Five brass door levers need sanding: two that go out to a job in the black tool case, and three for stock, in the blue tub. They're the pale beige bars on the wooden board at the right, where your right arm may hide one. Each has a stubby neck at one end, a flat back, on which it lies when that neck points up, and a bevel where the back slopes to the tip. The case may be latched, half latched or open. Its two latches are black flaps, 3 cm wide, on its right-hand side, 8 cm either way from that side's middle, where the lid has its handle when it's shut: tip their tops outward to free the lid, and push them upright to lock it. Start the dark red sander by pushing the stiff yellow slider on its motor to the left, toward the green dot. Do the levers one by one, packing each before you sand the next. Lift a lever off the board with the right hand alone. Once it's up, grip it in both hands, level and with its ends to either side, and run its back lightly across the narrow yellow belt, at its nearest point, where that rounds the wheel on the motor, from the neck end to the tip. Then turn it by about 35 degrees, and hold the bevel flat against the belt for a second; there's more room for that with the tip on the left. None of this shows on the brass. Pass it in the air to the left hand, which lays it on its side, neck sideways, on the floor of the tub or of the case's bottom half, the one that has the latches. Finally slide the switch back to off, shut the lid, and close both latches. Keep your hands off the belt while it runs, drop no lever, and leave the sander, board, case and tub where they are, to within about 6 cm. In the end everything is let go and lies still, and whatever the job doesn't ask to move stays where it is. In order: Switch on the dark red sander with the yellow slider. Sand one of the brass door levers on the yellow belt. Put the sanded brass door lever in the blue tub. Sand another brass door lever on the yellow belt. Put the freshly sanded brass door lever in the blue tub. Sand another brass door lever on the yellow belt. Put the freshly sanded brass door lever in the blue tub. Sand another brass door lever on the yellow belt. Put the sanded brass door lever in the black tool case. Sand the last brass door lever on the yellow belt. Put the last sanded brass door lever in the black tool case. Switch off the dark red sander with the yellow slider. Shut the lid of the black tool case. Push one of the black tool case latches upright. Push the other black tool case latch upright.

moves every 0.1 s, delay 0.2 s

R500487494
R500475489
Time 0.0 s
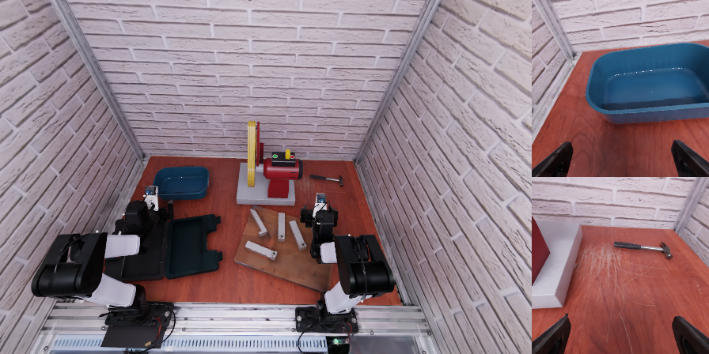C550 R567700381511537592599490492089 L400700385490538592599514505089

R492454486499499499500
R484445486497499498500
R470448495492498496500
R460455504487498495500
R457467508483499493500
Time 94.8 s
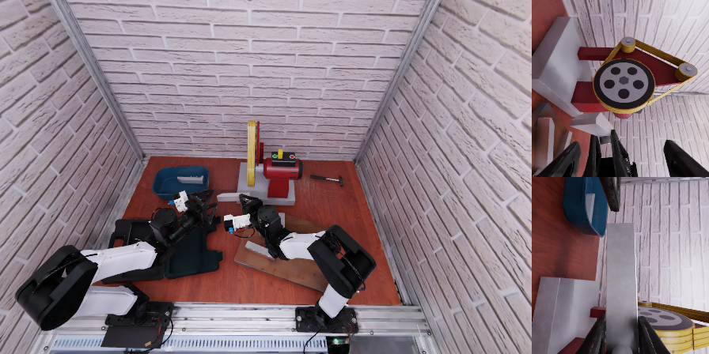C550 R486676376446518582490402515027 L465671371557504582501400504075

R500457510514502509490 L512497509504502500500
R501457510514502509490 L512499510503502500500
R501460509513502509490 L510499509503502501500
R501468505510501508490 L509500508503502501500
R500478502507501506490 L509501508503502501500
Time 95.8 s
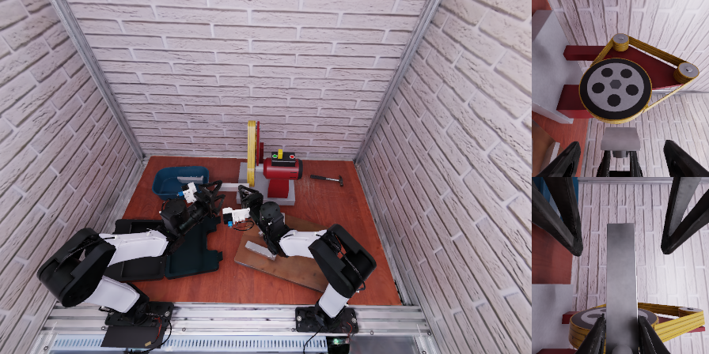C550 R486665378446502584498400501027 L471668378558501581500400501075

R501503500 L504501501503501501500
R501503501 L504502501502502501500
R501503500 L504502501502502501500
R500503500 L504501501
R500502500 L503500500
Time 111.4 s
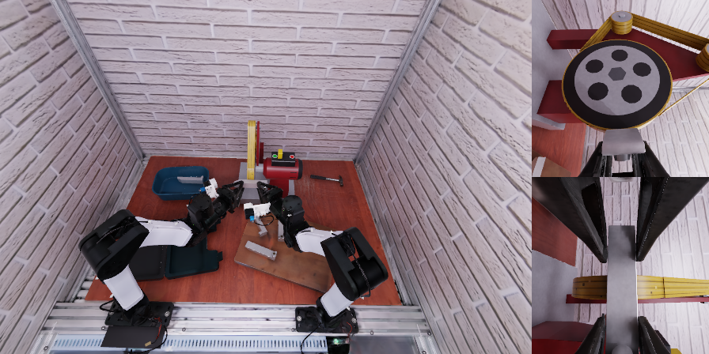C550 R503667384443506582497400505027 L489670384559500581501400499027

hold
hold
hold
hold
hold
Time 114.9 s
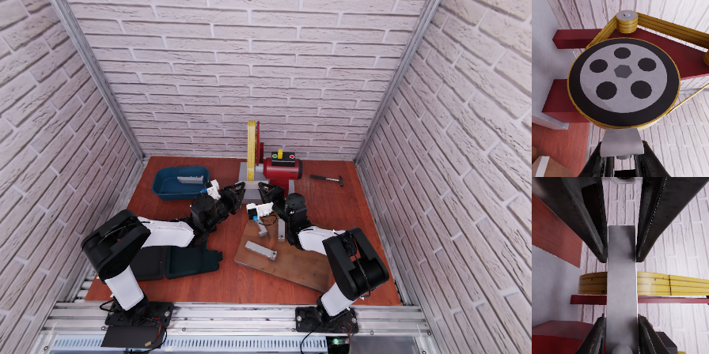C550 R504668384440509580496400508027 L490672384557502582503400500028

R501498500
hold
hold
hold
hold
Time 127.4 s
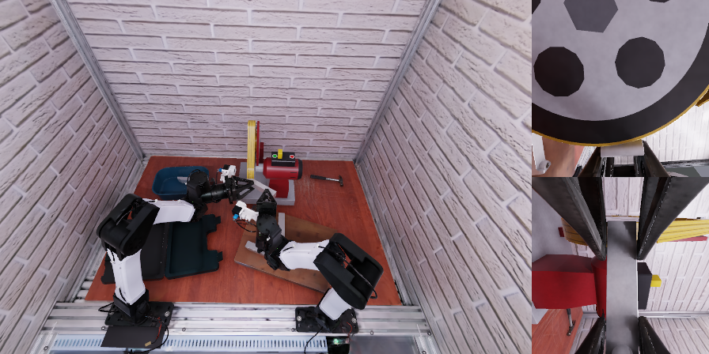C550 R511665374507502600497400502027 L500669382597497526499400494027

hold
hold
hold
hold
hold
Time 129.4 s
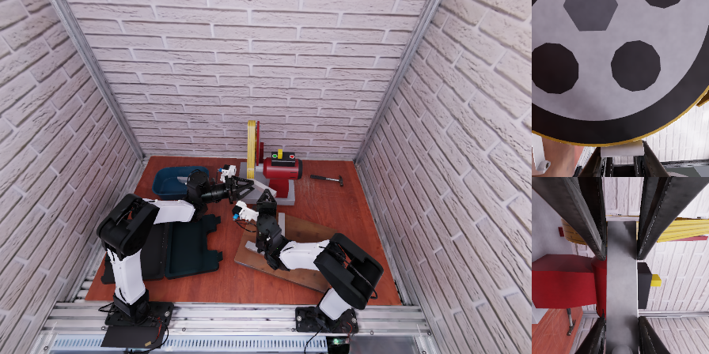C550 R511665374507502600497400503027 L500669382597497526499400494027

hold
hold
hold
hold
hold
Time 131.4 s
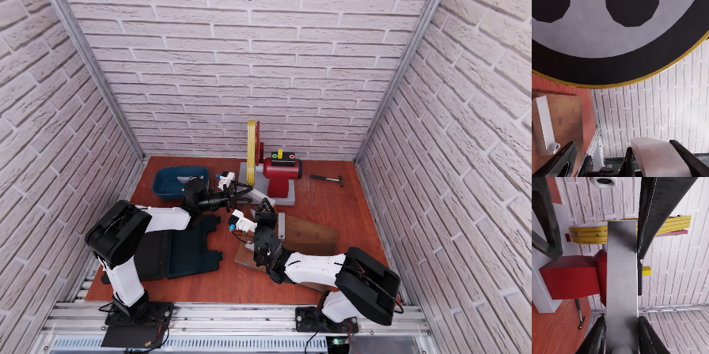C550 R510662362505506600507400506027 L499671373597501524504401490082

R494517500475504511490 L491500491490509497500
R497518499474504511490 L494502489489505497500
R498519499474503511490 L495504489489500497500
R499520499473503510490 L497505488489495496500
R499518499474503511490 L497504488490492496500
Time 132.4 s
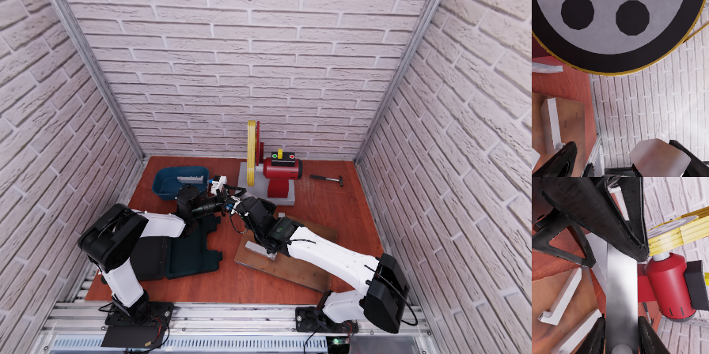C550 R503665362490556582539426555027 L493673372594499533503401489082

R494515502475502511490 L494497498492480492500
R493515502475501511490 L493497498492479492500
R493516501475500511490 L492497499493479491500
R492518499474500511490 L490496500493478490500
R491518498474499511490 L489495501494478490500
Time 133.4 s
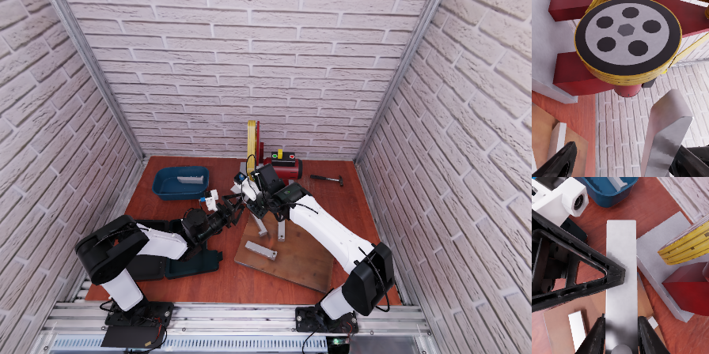C550 R499667365461581544559485580027 L491676370568499573507401492082

R497515496489499498490 L496494500496486489472
R498514499492500497490 L498494500496483489485
R499511501494500497490 L499497504495480489500
R499511501495500497490 L499498505495481489500
R499512501495500497490 L498498506495483489500
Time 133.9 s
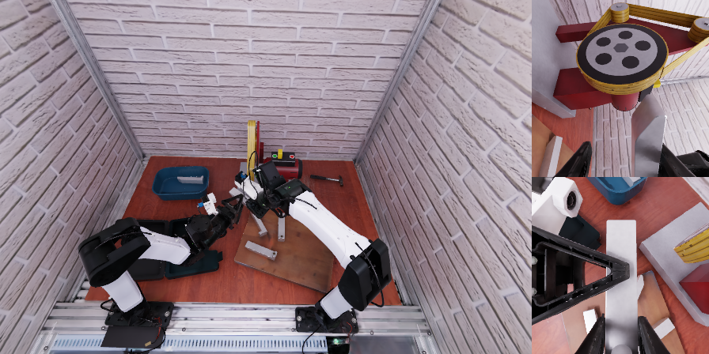C550 R498669363456583535558496581027 L489674371554496584507401491055

R500511501496500497490 L496498504495488489500
R502510500497500497490 L497498503496493489500
R502506499498500498490 L499500501496497490500
R502501500 L501501499496499490500
L503500498496500490500
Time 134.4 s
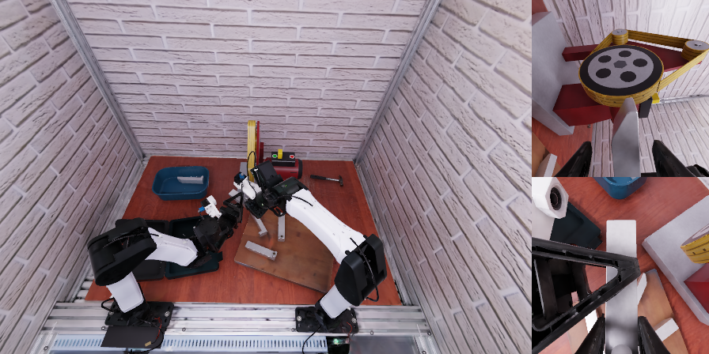C550 R497672363458585532558498581027 L489674372540496592507401492055

L503500498496501490500
L504499498496501490500
L503498499497501491500
L502498499497501492500
L501499500498501494500
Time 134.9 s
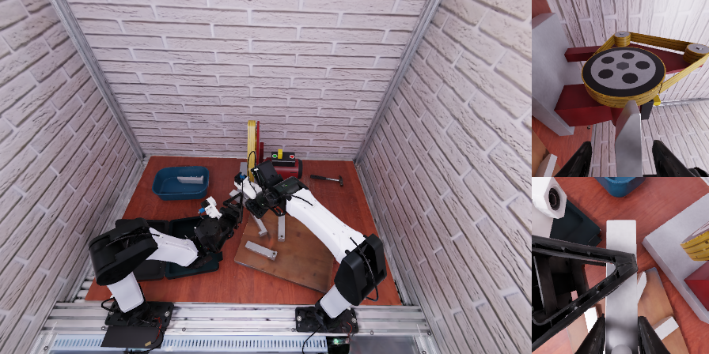C550 R498672363458585531558499581027 L489674372539496592505400494055

L500500500499501496500
hold
hold
hold
hold
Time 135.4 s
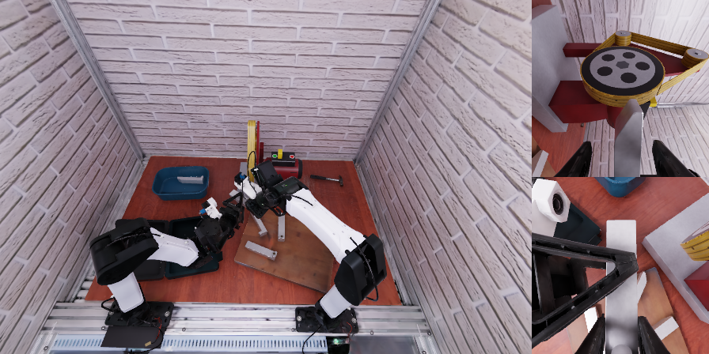C550 R498672363458585531558499581027 L489673372539496592498400496055

hold
hold
hold
hold
hold
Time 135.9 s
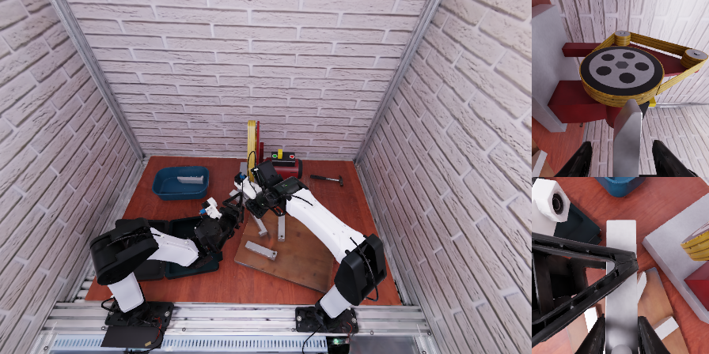C550 R498672363458585531558499581027 L489673372539495592497400496055

hold
hold
hold
hold
hold
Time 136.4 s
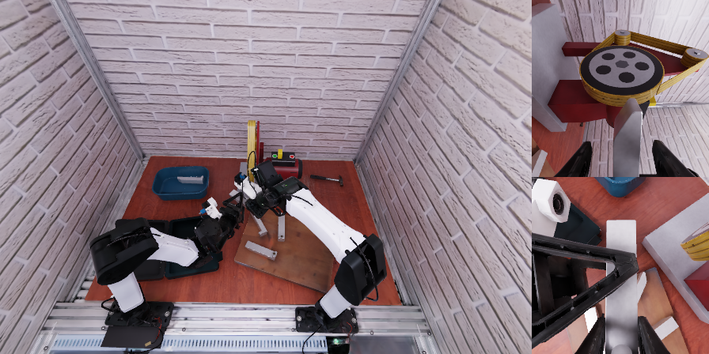C550 R498672363458585531558499581027 L489673372539495592498400496055

hold
hold
hold
hold
hold
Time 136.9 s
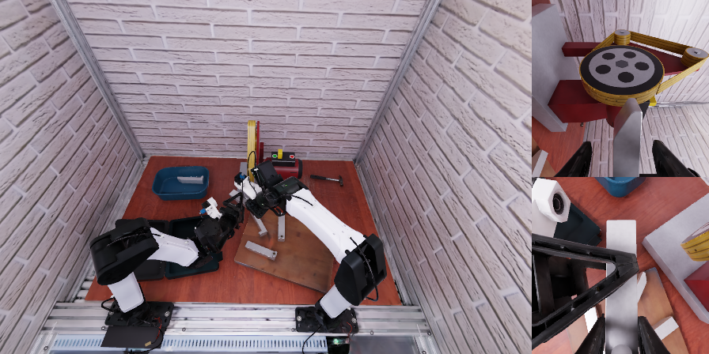C550 R498672363458585531558498581027 L489673372539495592498400496055

hold
hold
hold
hold
hold
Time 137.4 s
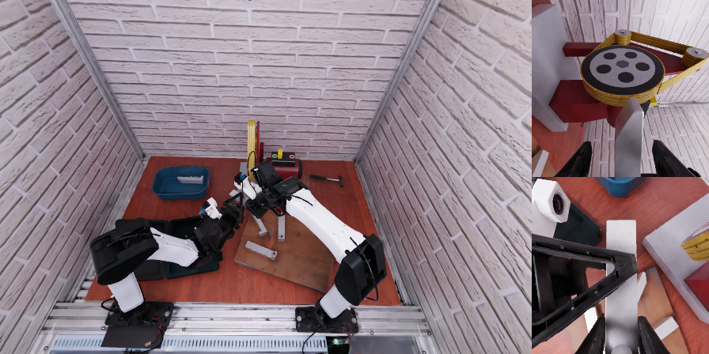C550 R498672363458585531558498581027 L489674372539495592498400496055

hold
hold
hold
hold
hold
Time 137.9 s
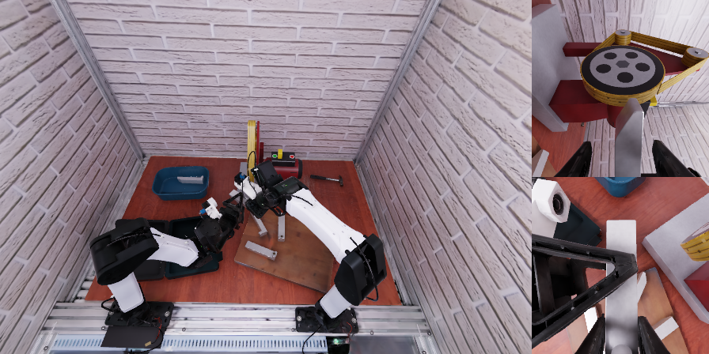C550 R498672363458585531558498581027 L489674372539495592498400496055

hold
hold
hold
hold
hold
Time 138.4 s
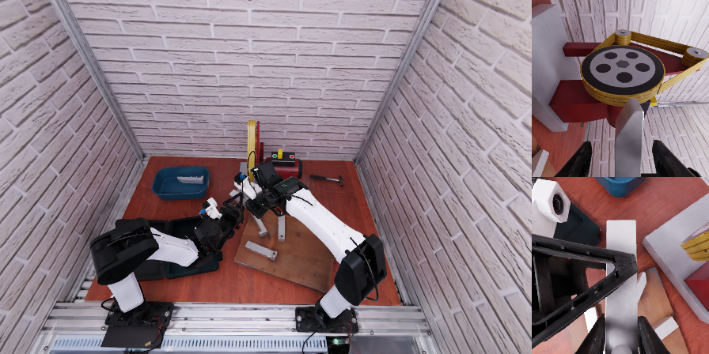C550 R498672363458585531558498581027 L489674372539496592498400496055

hold
hold
hold
hold
hold
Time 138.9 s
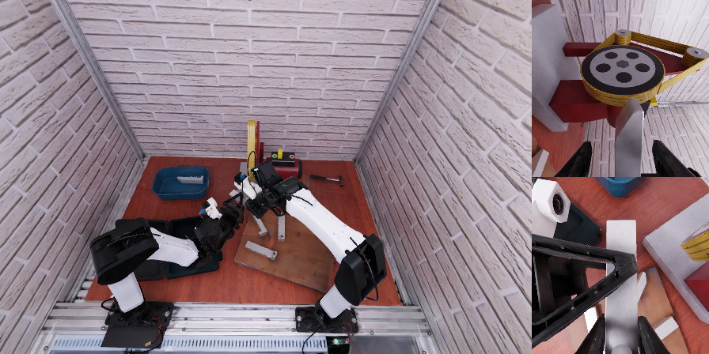C550 R498672363458585531558498581027 L489674372539496592498400496055

hold
L500499500500499500460
L500500500500499500460
L500500500500499500465
L499501501499499501482
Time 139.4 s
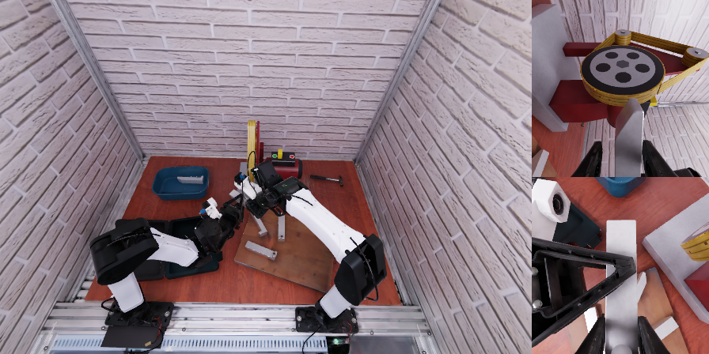C550 R498672363458585531558498581027 L489673372539495592498400496027

L500501501499499501482
L500501501499500501482
hold
hold
hold
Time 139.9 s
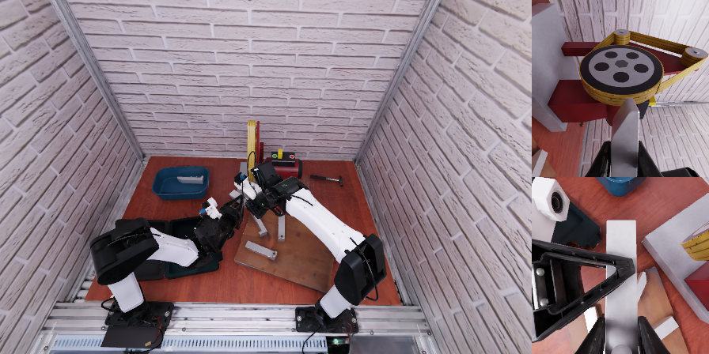C550 R498672363458585531558498581027 L489673372539495592498400495019

hold
R500500500500500500526
R500500500500500500526
R500500500500500500523
R502503496 L500488499503500495490
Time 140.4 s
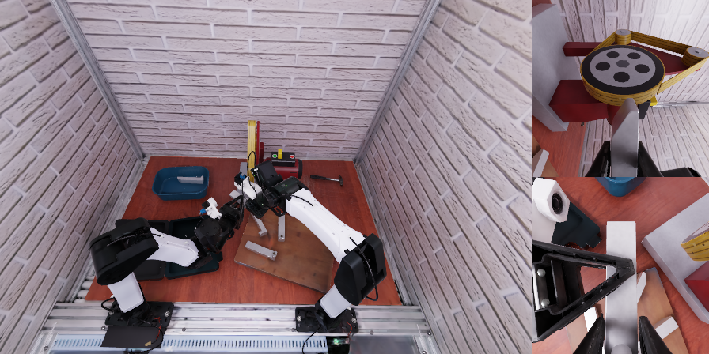C550 R497672364458585532558498581040 L489675372540498592501400497019

R504504494497500498500 L500481499505500493490
R504504494497500498500 L499481500505500492490
R504505494497500498500 L499481500505499492490
R503504495497500498500 L499482500505500493490
R509493491499500500500 L499486500504500494490
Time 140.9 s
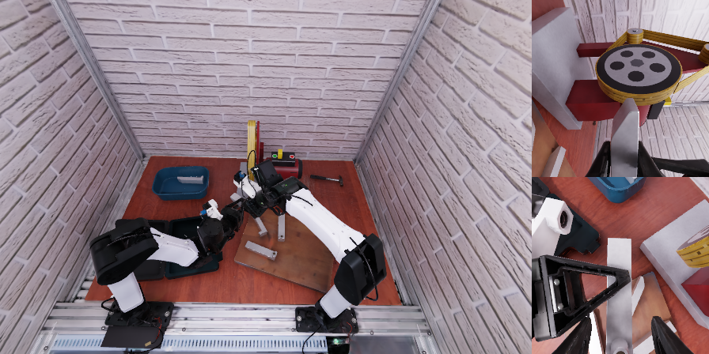C550 R497671365457584533558497581051 L489678372540503592505400501019

R514483486501500501500 L499490500503500496490
R520484484502507503500 L500494499
R524490483501514503500
R525508486499521501500 L493503504495498502490
R524522491497526500500 L485505509491496503490
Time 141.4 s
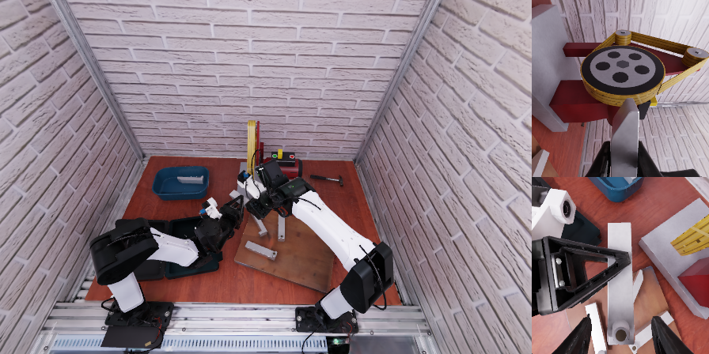C550 R501666360457583535560497580051 L489674372539495592498400496019

R523528496497529499500 L474509514484494505490
R521526497498530500500 L464511519479492506490
R520523500501530501500 L460517522474491508490
R522523501502531502500 L462521522471492510490
R516517503502523502500 L477522513477496508490
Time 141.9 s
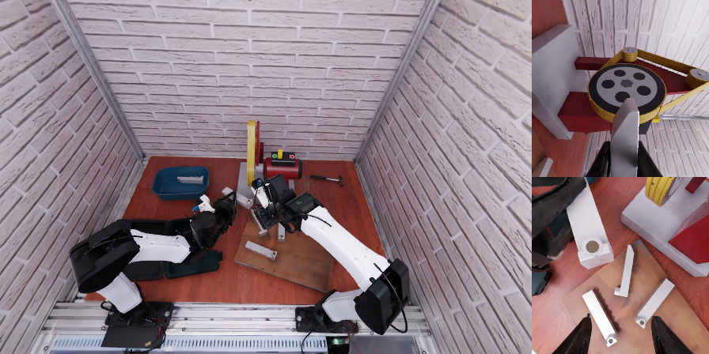C550 R511673355469585542580500560051 L480673376532507594499400507019

R517520504502523502500 L476525511476496509490
R518524505503525502500 L472527510474495509490
R515521503503520501500 L478519508479496507490
R517526504503521501500 L472512510479494506490
R518528507504522502500 L470511509478495506490
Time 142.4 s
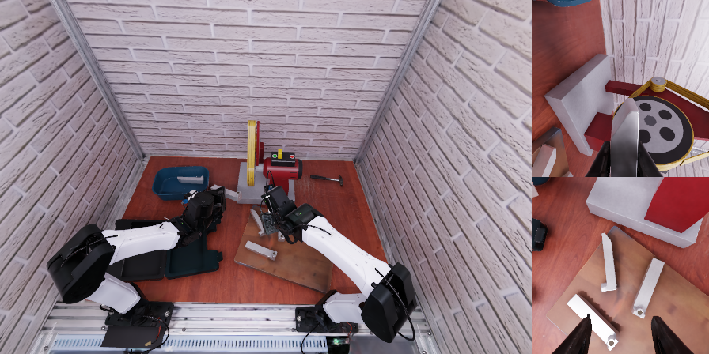C550 R518681353481585549594501535051 L469679384522534592505406533019

R517527506503519501500 L475510507480496506490
R519529507503520501500 L468512510478494507490
R519530510504522501500 L467519508475494508490
R516526508504518500500 L475521504478496507490
R515524507503516500500 L469526505476494508490
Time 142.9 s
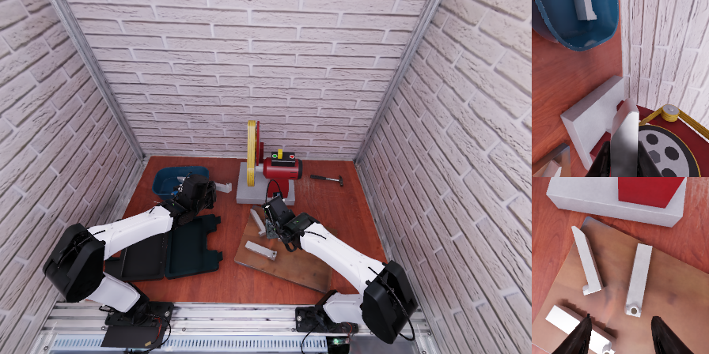C550 R523690353490585552599502516051 L458678390513551585505414551019

R513519508503513500500 L467530504472494508490
R512516507503511499500 L474525502477495507490
R510514505502508498500 L468524503476494507490
R508510503502506498500 L466526500473494508490
R507509502501504498500 L473524500476496507490
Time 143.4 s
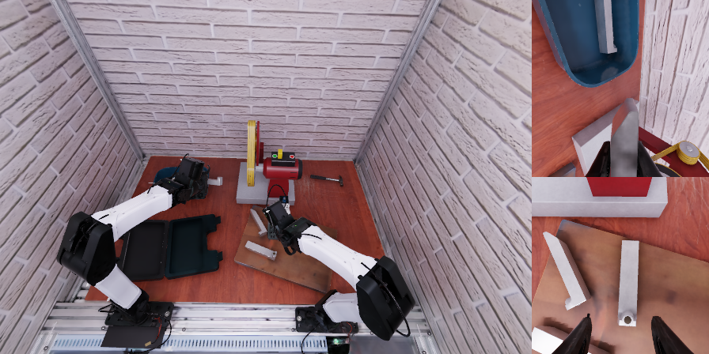C550 R527696354496584554600503502051 L448682397503567574504426567019

R508509501501504497500 L467526500475494507490
R508510500500504497500 L464530496472494508490
R507508500500503497500 L471526495475495507490
R504505501 L468529495474495507490
R502502501 L468530490473495507490
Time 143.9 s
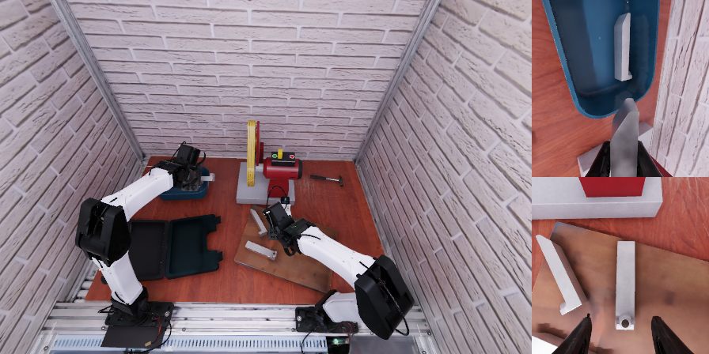C550 R528698354498583555600503499051 L437687404493582557501443582019

L471527491474496507490
L471527488475496507490
L474524483476497507490
L478521482477498506490
L480519481479498506490
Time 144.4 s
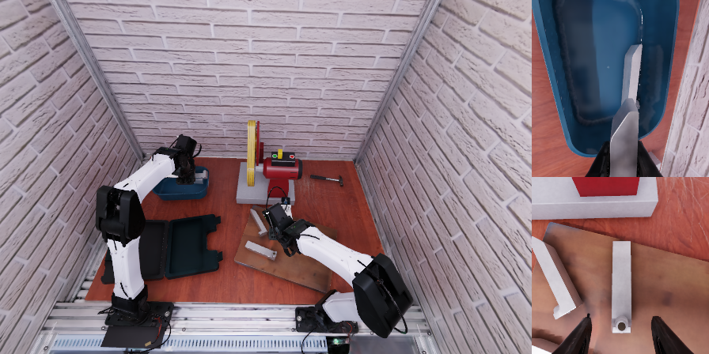C550 R529699355500583556600501497052 L428693409486590542496457590019

L481518480480499505490
L484516477482499505490
L485515478483500505490
L486515479483499505490
L485514481483499505490
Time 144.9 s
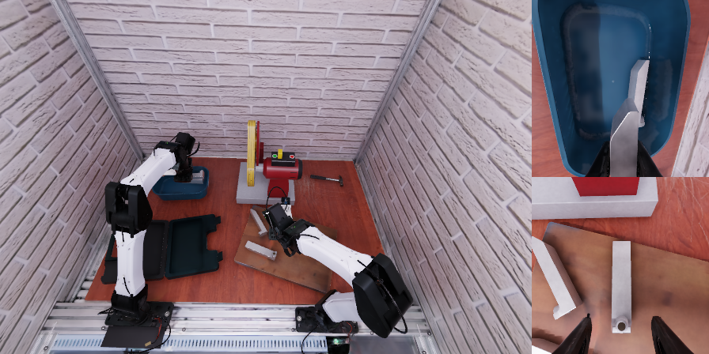C550 R529699355500583556600501497052 L423697411482593531494467594019

L484515481483499505490
L485515478483499505490
L487513476484500504490
L489511475486500504490
L490510476487500504490
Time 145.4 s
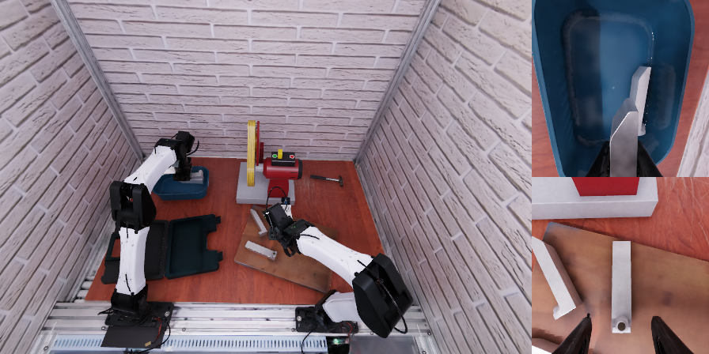C550 R529699355500583556600501497052 L421698413481595526492472596019

L491510477487501504490
L491510477487501504490
L491509478488500504490
L493507481490500503490
L495504485492500502490
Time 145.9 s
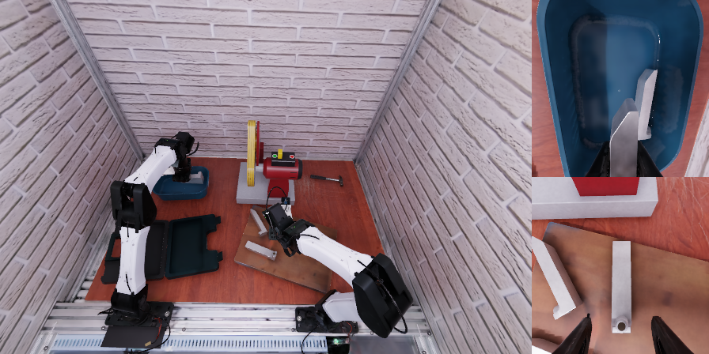C550 R529699355500583556600501497052 L420699411480595523493475596019

L496502488494500502490
L498501492497500501490
L499501495
L500501497
L500501498
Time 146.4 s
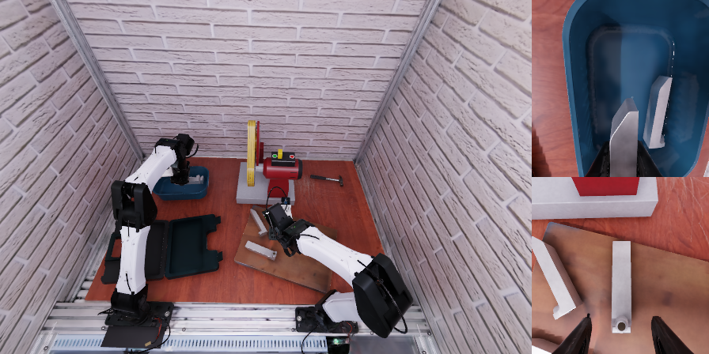C550 R529699355500583556600501497052 L418700408478596516493482598019

L500501498
hold
hold
hold
L500497501
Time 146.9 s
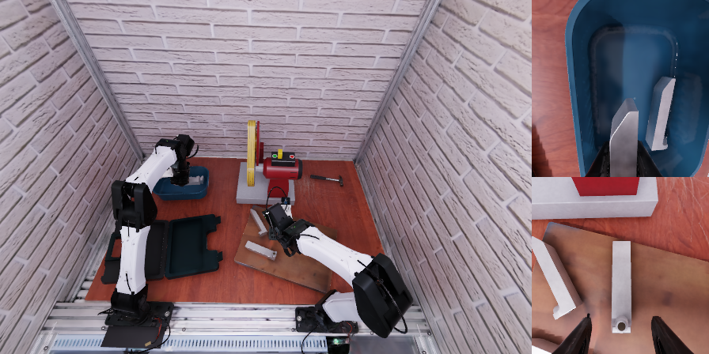C550 R529699355500583556600501497052 L418701407478596515493483598019

L501496501
L501496501
L500496501
L500496501
L500496501
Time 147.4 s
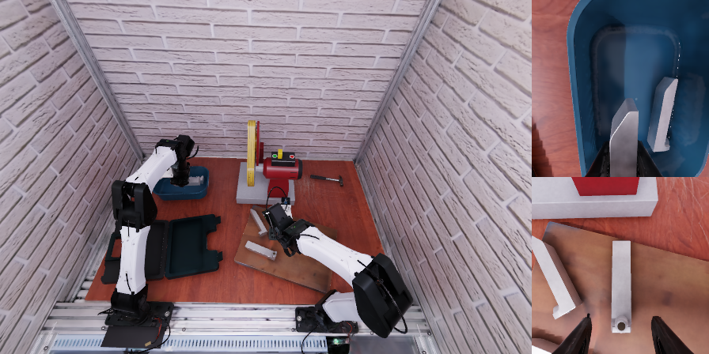C550 R529699355500583556600501497052 L418702407478596515493483598019

L500496501
L500496501
L500496501
L501496501
L500497500
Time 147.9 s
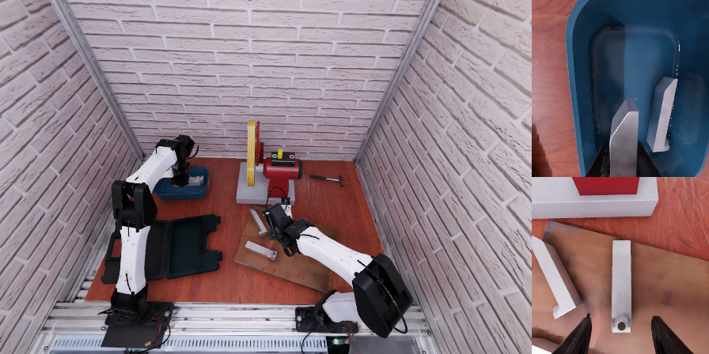C550 R529699354500583555600501497052 L418702407478596515493483598019

L500498500
hold
hold
hold
hold
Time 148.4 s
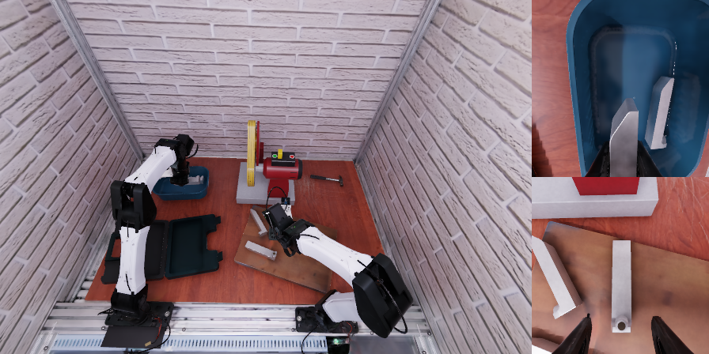C550 R529699354500583555600501497052 L418701407478596516493482598019

hold
hold
hold
hold
hold
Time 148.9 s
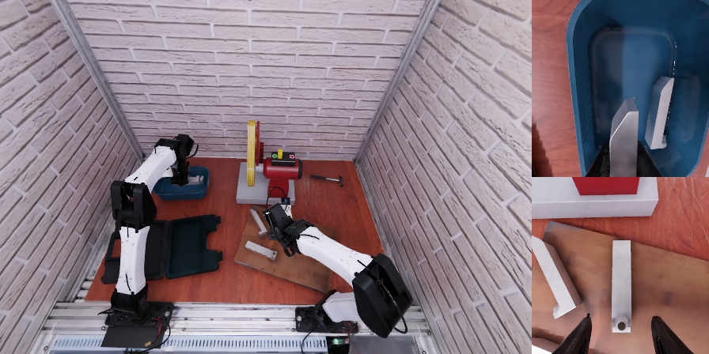C550 R529699354500583555600501497052 L418701407478596516493482598019

hold
hold
hold
hold
hold
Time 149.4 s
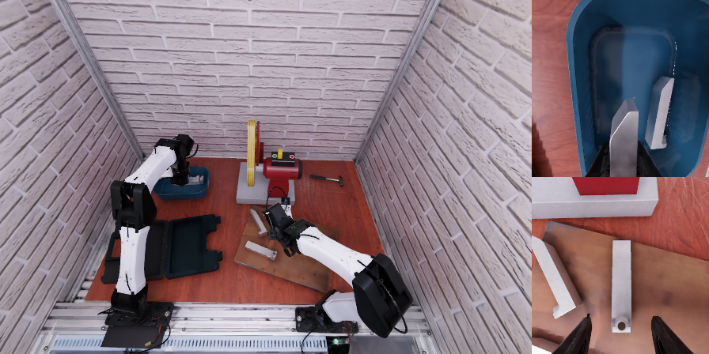C550 R529699354500583555600501497052 L418701407478596516493482598019

hold
hold
hold
hold
hold
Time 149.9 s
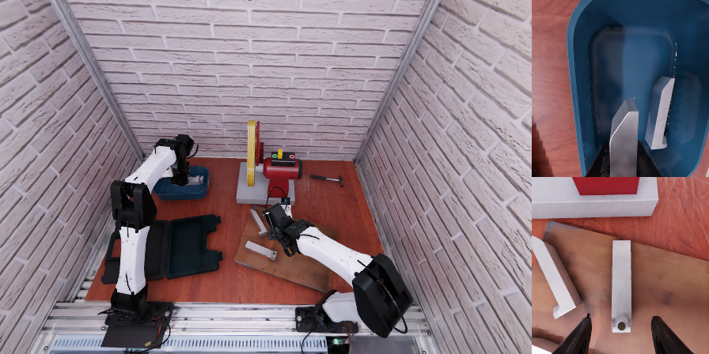C550 R529699354500583555600501497052 L418701407478596516493482598019

hold
hold
hold
hold
hold
